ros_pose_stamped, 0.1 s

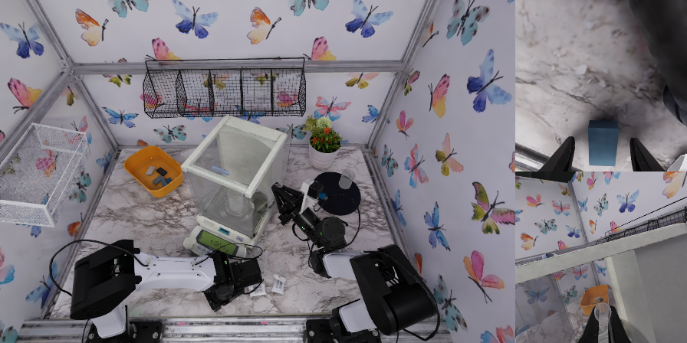R 315 -124 276, 68 66 32, 73 -63 -27, 11. L 104 30 15, 7 5 -100, 54 -84 0, 53. Camera -122 -69 885, 63 0 -77, -1 -100 0
right_pose: {position: {x: 0.3152, y: -0.1243, z: 0.2763}, orientation: {x: -0.566, y: -0.140, z: -0.702, w: 0.409}}
right_gripper: {position: 0.0108}
left_pose: {position: {x: 0.1037, y: 0.0302, z: 0.0150}, orientation: {x: -0.958, y: -0.282, z: -0.041, w: 0.012}}
left_gripper: {position: 0.0530}

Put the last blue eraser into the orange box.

right_pose: {position: {x: 0.3143, y: -0.1245, z: 0.2785}, orientation: {x: -0.562, y: -0.141, z: -0.705, w: 0.409}}
right_gripper: {position: 0.0000}
left_pose: {position: {x: 0.1035, y: 0.0302, z: 0.0153}, orientation: {x: -0.958, y: -0.282, z: -0.040, w: 0.012}}
left_gripper: {position: 0.0535}
